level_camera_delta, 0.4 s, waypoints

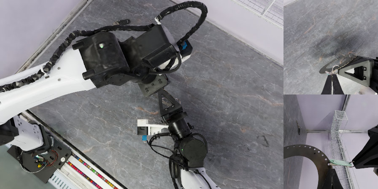R 59 606 175, -43 -17 89, 2 -98 -18, 2. L 48 538 203, 43 88 21, 44 -1 -90, 1. Camera 769, 0 96 27, 100 0 0

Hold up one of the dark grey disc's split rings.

R500500500500500500498 L489527507469506521499
